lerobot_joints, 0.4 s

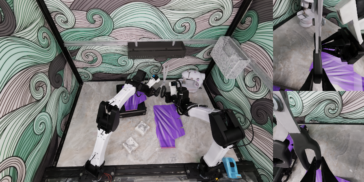R joints 15 103 55 20 -10 12, 477 -145 136, 81 39 -43, 31 -92 -26, 10. L joints -29 133 122 -40 37 15, 461 -67 167, 16 -77 -62, -87 -40 28, 16. Camera -116 75 884, 64 -1 -77, -2 -100 -1
{"right_j1.pos": 15.3, "right_j2.pos": 102.7, "right_j3.pos": 55.5, "right_j4.pos": 20.4, "right_j5.pos": -9.6, "right_j6.pos": 12.2, "right_grip.pos": 11, "left_j1.pos": -28.8, "left_j2.pos": 132.8, "left_j3.pos": 121.8, "left_j4.pos": -39.9, "left_j5.pos": 36.7, "left_j6.pos": 15.2, "left_grip.pos": 17}

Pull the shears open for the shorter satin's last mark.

{"right_j1.pos": 15.2, "right_j2.pos": 102.6, "right_j3.pos": 55.9, "right_j4.pos": 20.5, "right_j5.pos": -10.2, "right_j6.pos": 12.1, "right_grip.pos": 0, "left_j1.pos": -28.8, "left_j2.pos": 132.5, "left_j3.pos": 122.8, "left_j4.pos": -42.1, "left_j5.pos": 35.9, "left_j6.pos": 15.5, "left_grip.pos": 0}
